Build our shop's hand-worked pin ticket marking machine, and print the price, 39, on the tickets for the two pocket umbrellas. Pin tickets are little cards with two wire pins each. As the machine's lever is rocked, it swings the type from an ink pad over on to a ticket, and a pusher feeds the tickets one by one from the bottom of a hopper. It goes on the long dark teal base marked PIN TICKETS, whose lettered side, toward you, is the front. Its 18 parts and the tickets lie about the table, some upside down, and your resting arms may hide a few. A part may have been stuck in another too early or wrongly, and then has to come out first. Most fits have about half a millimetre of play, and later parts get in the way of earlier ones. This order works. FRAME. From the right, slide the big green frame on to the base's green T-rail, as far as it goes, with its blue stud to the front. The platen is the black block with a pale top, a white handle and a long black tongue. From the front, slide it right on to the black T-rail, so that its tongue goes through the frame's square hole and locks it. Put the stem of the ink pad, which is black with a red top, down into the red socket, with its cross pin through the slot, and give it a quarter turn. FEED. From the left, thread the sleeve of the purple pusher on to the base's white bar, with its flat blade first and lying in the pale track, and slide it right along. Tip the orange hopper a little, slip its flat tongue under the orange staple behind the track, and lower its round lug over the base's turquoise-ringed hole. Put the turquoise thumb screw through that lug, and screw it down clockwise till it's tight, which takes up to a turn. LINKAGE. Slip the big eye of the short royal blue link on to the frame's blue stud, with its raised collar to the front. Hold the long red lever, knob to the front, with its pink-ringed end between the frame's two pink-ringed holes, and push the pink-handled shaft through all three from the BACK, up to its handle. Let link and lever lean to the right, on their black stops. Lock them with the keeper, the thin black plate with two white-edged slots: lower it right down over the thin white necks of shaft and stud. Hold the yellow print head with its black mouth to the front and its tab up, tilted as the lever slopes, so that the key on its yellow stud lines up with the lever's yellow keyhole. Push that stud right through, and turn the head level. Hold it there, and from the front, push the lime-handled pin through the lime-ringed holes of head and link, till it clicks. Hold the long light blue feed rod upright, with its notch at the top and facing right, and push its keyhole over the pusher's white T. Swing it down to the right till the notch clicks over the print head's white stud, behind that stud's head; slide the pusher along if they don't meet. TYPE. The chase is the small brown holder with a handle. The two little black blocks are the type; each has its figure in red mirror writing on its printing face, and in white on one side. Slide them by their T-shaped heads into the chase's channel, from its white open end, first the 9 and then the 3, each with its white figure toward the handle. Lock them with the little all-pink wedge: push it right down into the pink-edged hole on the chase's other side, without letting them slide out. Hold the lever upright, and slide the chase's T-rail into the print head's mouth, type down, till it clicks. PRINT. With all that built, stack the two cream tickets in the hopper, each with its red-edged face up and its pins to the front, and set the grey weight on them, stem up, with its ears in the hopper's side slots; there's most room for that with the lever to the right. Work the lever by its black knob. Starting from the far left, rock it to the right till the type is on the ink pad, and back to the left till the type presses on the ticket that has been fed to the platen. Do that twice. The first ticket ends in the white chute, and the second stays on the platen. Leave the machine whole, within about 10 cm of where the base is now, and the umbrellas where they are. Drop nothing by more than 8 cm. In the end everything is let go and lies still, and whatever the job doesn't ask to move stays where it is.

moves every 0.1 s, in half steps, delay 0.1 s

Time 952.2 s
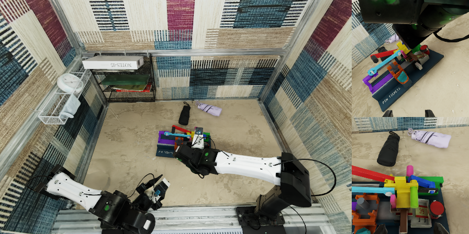C550 R521671352510551585599499488047 L484660304557528577568537436030

hold
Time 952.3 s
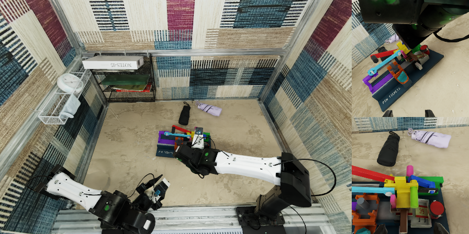C550 R521671352510551585599499488047 L484660304557528577568537436030

done
